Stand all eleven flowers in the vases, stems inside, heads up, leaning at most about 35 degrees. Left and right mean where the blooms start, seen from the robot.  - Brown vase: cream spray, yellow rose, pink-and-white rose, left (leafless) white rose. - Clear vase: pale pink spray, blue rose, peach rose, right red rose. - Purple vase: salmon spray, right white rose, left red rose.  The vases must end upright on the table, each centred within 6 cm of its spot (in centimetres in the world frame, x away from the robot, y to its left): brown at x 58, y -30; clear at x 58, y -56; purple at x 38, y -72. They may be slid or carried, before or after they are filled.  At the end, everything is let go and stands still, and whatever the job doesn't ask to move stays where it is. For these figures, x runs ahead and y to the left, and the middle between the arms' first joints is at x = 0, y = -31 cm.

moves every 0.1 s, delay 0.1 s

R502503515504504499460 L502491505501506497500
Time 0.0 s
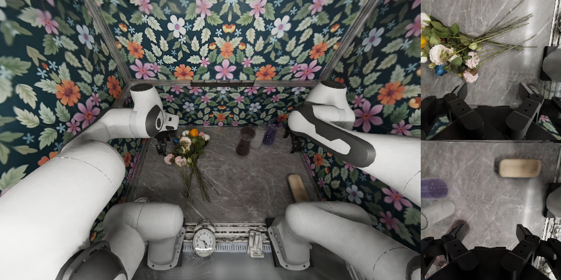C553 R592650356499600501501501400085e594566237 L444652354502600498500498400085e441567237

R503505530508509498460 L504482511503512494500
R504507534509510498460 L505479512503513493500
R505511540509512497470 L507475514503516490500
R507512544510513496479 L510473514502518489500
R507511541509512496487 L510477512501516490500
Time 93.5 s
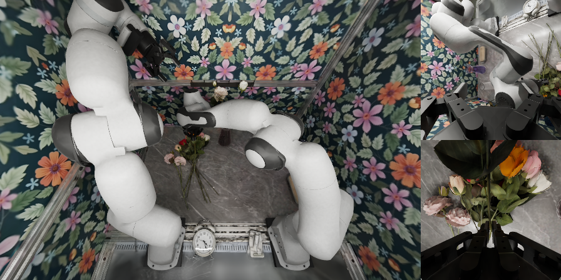C553 R470689398496599488594507535006e549591319 L460580395565570469427568500085e440567309

R549429482520507496494
R549431483520507496494
R547432484520507497494
R546433485520507497494
R546435488520507498494
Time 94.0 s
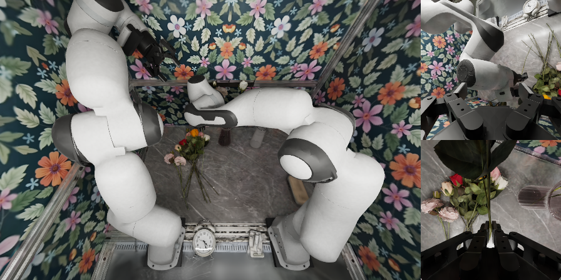C553 R486662395504599511596494528006e563571302 L460580395565570469427568500085e440567309

R548438491520507498494
R554446498519506499494
R560453503519506499494
R557464507517505499494
R552471507515504499494
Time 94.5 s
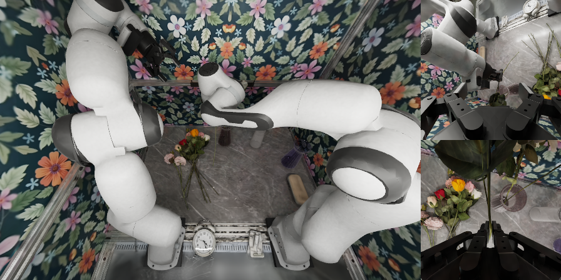C553 R505640395510595531597484517006e579561289 L460580395565570469427568500085e440567309

R544477507513503500494
R531483505511502501494
R526485505510502501494
R522486505510502501494
R519486506509501501494
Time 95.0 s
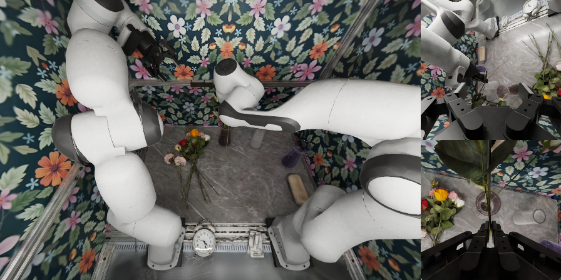C553 R521633398514590540597480511005e589559282 L460580395565570469427568500085e440567309

R517487505509501501494
R514488505508501501494
R511489504508501501494
R509490504507500501494
R508491504507500501494
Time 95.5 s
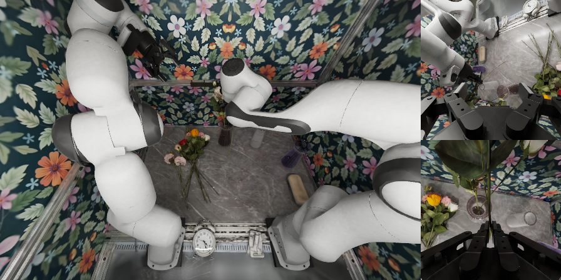C553 R527630399516588544597478509005e593558280 L460580395565570469427568500085e440567309

R508491504507500501494
R508491504507500501494
R505492503506500501494
R503493503505500502494
R501494502505500502494
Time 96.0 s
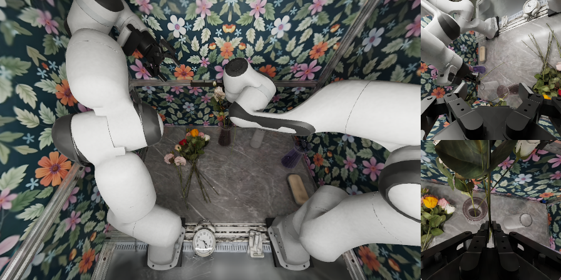C553 R530628400517587546597477508005e595558278 L460580395565570469427568500085e440567309

R500495502505500502494
R499495502505500501494
R499495502505500501494
R499496501504500501494
R499497500
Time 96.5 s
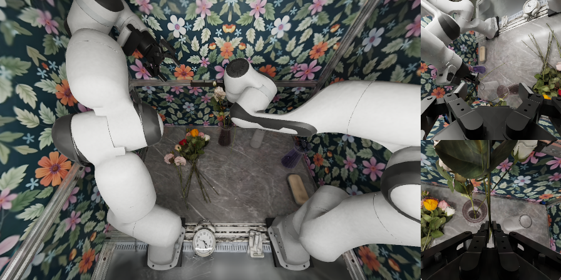C553 R530627400516586549597478507005e595558278 L460580395565570469427568500085e440567309

hold
hold
hold
hold
hold
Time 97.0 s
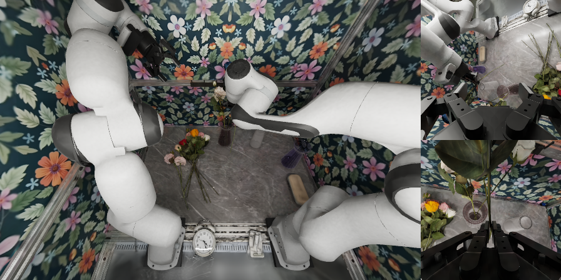C553 R530627400515585550597478507005e596558277 L460580395565570469427568500085e440567309

hold
R513494504503501499495
R526487508506502499495
R537480509508503498495
R532483506507502499495
R534481504507502499495
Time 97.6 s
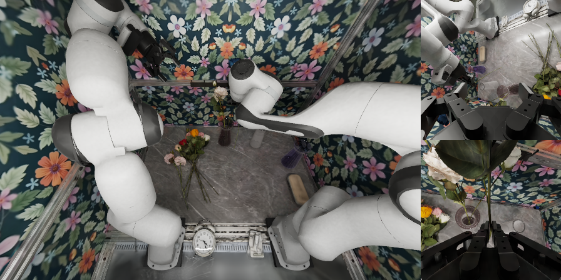C553 R537623403519582555597476503005e598558275 L460580395565570469427568500085e440567309

R535481504508502499495
R539480506509503499495
R531484504507502500495
R533484505507502500495
R535483506507502500495
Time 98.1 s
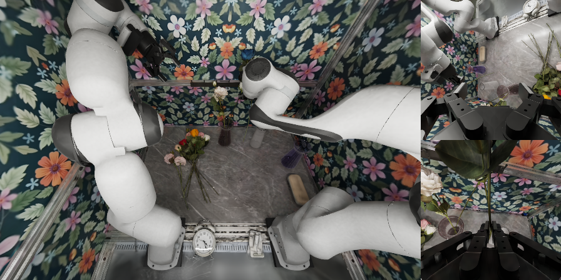C553 R550616406522575562596473497005e604558269 L460580395565570469427568500085e440567309

R540480508509503499495
R533485506507502499495
R534484506507502500495
R535483507507502500495
R540480509508503499495
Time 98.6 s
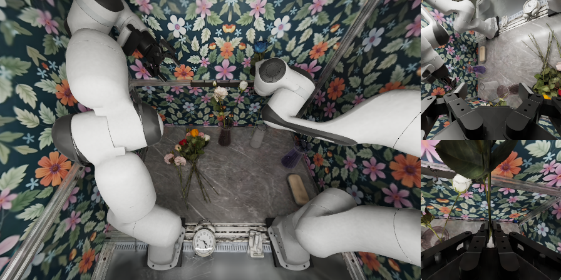C553 R562609408526567569596472492005e607559264 L460580395565570469427568500085e440567309

R533484507507503499495
R535487510507503500495
R536489513507502500495
R530493512506502500495
R526504517504502500495
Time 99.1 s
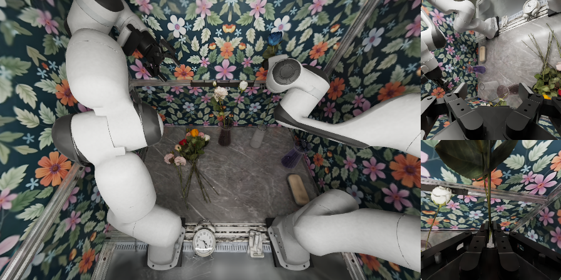C553 R575603412529559575595471486005e609560260 L460580395565570469427568500085e440567309

R520514520
R513528521
R510539522
R506547518
R503551513
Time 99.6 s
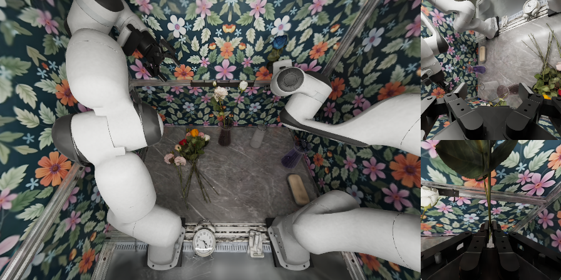C553 R581609417530557577595471484005e608560262 L460580395565570469427568500085e440567309

R502545510
R502544508
R502543508499501501495
R503541508
R504544509498501502495
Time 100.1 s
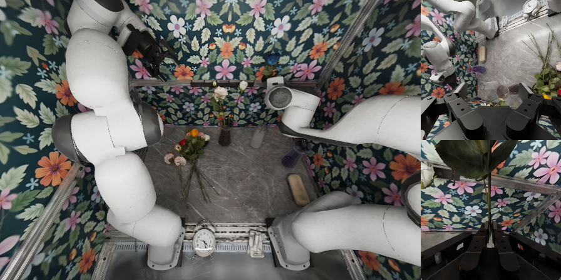C553 R580627418530558576595471485005e604558268 L460580395565570469427568500085e440567309

R505546510497501502495
R506543511497501502495
R508544512497501502495
R508545512496502503495
R508537512497502503495
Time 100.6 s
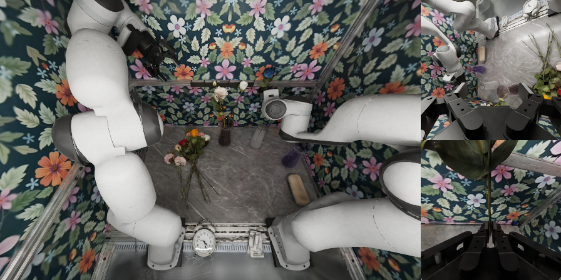C553 R581644418528561574595474486005e600558276 L460580395565570469427568500085e440567309

R508534512497502502495
R509531513497501502495
R508520513498501501517
R507511514499501501517
R505503515501501500515
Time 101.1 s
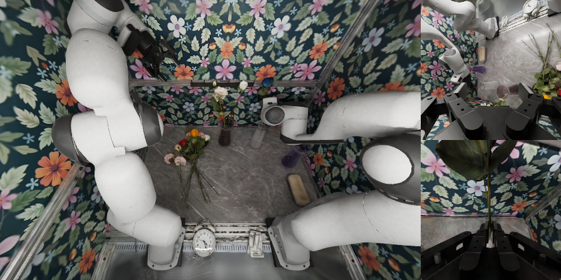C553 R582657417526566571596476487011e597559283 L460580395565570469427568500085e440567309

R504498515501501500507
R504496515
R504496514
R500484500
R494473484
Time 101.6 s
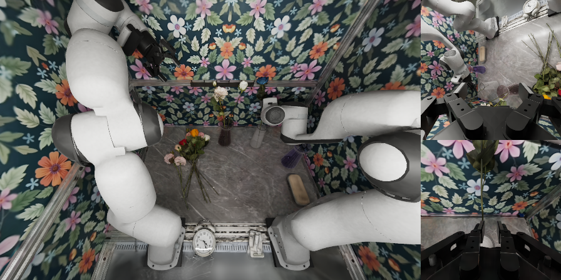C553 R582657418525566571596477487022e597559283 L460580395565570469427568500085e440567309

R487468469500499499524
R483466457500498498524
R485470452500498497521
R485477447499496497512
R485482445498495497500
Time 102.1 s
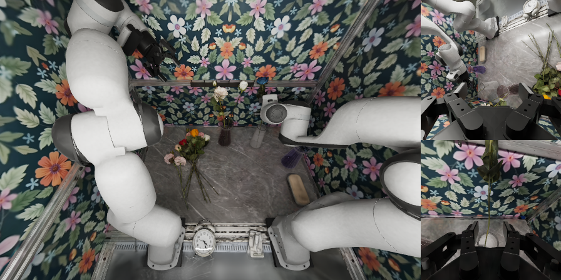C553 R576647412522565573597479489044e601558273 L460580395565570469427568500085e440567309

R484486445498494497500
R483487444498494497500
R482488444498493497500
R482488444498493497500
R482489444499492497500
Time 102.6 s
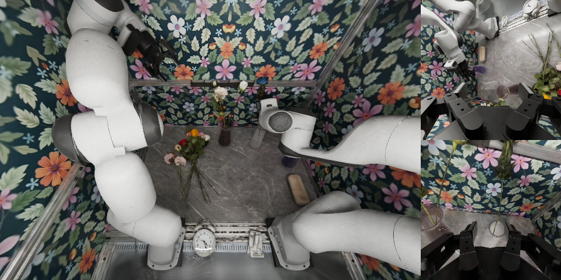C553 R566642397515565575598479499046e609561258 L460580395565570469427568500085e440567309

R482489444499492497500
R484490447499493497500
R491493457498495497500
R494495462498496497500
R496497467498497497500
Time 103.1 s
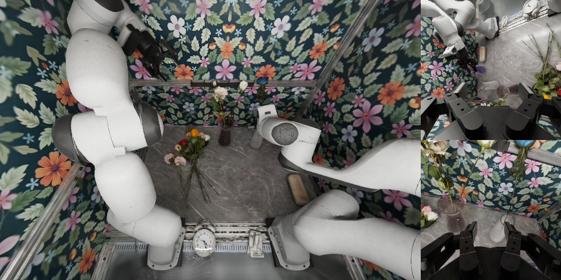C553 R557638383507564576597479509046e617566246 L460580395565570469427568500085e440567309

R497498469498497497500
R497499472498497497500
R499499475498498497500
R500500477498498497500
R501500479498499497500e523515491
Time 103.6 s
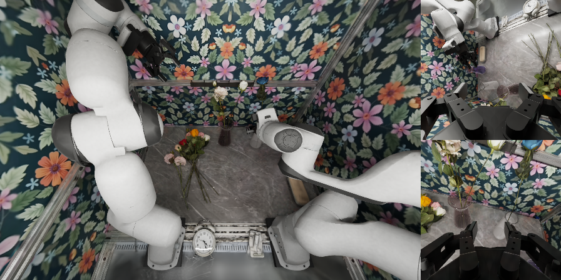C553 R554636376503564577597479514046e622570241 L460580395565570469427568500085e440567309

R501501480498499497500e523514493
R501501481498499497500
R501502481497499498500
R504503484497499498500
R506503487497500498500
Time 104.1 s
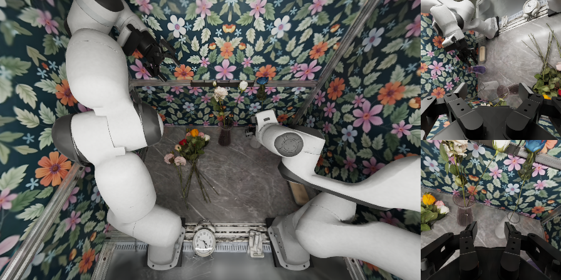C553 R551635373502564577596478516046e626572240 L460580395565570469427568500085e440567309

R507504489497500498500
R507504490497500498500
R507505490497500498500
R507505490497500498500
R505504492
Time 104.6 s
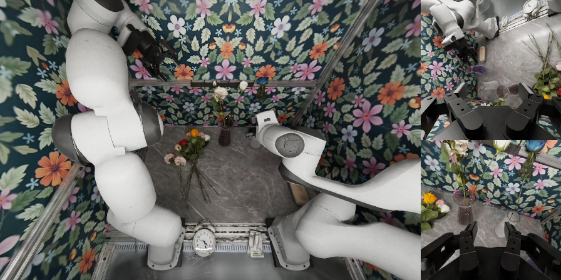C553 R552635371502564577596477516046e627573239 L460580395565570469427568500085e440567309

R504502494
R502500497
hold
hold
hold
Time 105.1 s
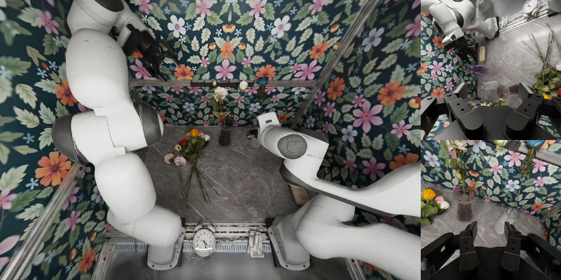C553 R553635369503565576596477517046e630575238 L460580395565570469427568500085e440567309

hold
hold
hold
hold
hold
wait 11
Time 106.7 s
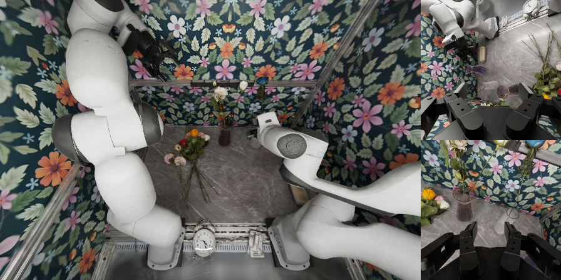C553 R553635370503566575596477517046e629574239 L460580395565570469427568500085e440567309

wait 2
R500500501e498498501
R499497505499502499500e494494505
R498493512498503499500e488488511
R495488520496505498500e480481519
R492484529494507496500e471474529
R486483536492507495500e461469538
R478484542491508494500e452466548
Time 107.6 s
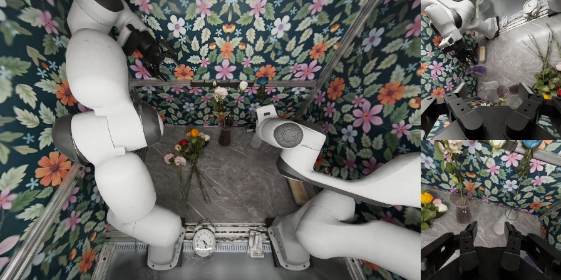C553 R552632375506568573597478513046e625570243 L460580395565570469427568500085e440567309

R470487547489508493500e444466557
R461493550487507493500e436468565
R450500551484507493500e429474572
R440508550483506494500e424481578
R431517549481505495500e420490582
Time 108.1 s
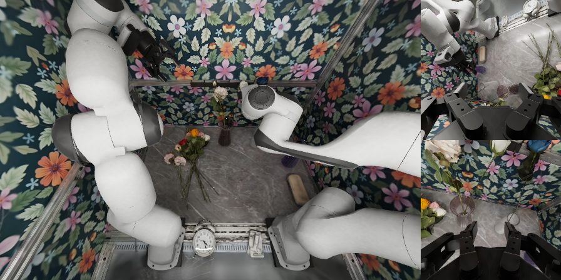C553 R542628389515578561597476506046e607560261 L460580395565570469427568500085e440567309

R423528545479503496500e417501584
R418538540478502496500e415512585
R413547534477501497500e416524584
R411556527476500498500e418535581
R412563520474499500500e422545577
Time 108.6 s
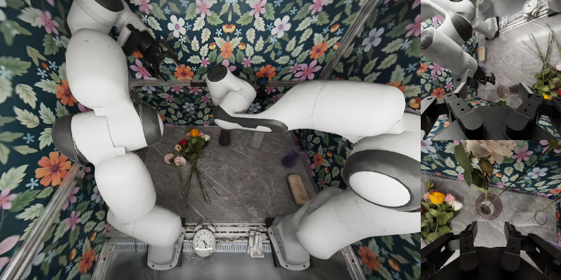C553 R514640401519591538597476509046e581561288 L460580395565570469427568500085e440567309

R413567512474497501500e427554571
R416569505474496502500e433561565
R421568498475496503500e439565558
R427565493476495504500e447567550
R435560489478495505500e454567543
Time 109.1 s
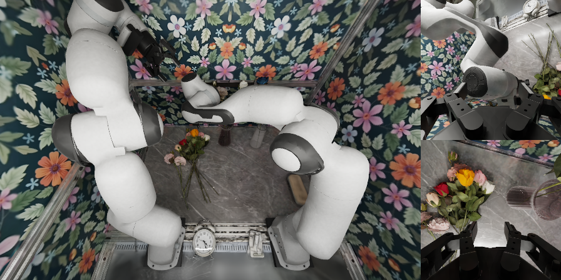C553 R484667401514599507597485517046e558578311 L460580395565570469427568500085e440567309

R443553488480495506500e462564535
R452545488482496505500e469559529
R461536489485496505500e475552523
R470526492489496504500e482543517
R479515496492497503500e488531512
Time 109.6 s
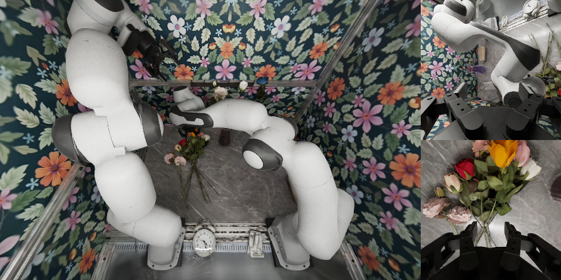C553 R466688394508598483597496523046e545597322 L460580395565570469427568500085e440567309

R487504499496498502500e493519507
R493497501498498501500
R496494502
R498494501
R499495501
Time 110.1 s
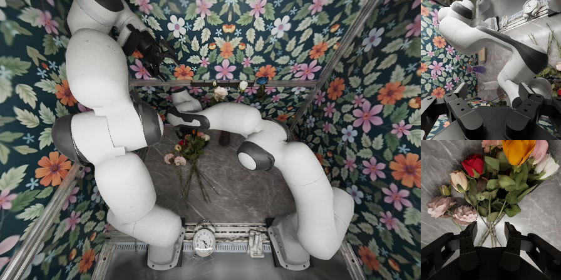C553 R462691393506598480597499524046e543603325 L460580395565570469427568500085e440567309

R499497500
hold
hold
hold
hold
